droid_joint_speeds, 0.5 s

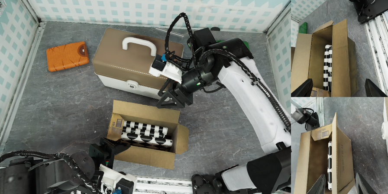R joints 18 93 90 -82 -49 -47, 247 -95 251, -17 73 -67, 86 -21 -46, 43. L joints -79 53 53 -40 -6 40, 78 21 238, 25 -71 -65, -82 20 -53, 82. Camera 19 -34 807, 39 -2 -92, -4 -100 1

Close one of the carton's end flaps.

[-0.01, 0.01, 0.00, 0.00, -0.01, -0.01, 0.52, 0.00, 0.01, 0.01, -0.01, 0.00, 0.00, 0.10]
